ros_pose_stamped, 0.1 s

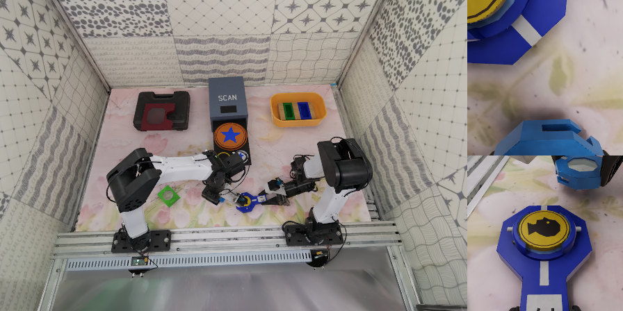R 140 -140 14, -15 89 -43, 99 17 0, 30. L 158 33 30, 1 -1 -100, -84 55 -1, 62. Camera -187 -10 941, 49 -2 -87, -4 -100 0
right_pose: {position: {x: 0.1405, y: -0.1400, z: 0.0135}, orientation: {x: -0.545, y: -0.646, z: -0.344, w: 0.409}}
right_gripper: {position: 0.0300}
left_pose: {position: {x: 0.1575, y: 0.0331, z: 0.0304}, orientation: {x: -0.476, y: 0.879, z: -0.007, w: 0.001}}
left_gripper: {position: 0.0621}

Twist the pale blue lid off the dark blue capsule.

right_pose: {position: {x: 0.1405, y: -0.1400, z: 0.0136}, orientation: {x: -0.544, y: -0.647, z: -0.345, w: 0.408}}
right_gripper: {position: 0.0200}
left_pose: {position: {x: 0.1588, y: 0.0351, z: 0.0294}, orientation: {x: -0.472, y: 0.882, z: -0.005, w: 0.002}}
left_gripper: {position: 0.0519}
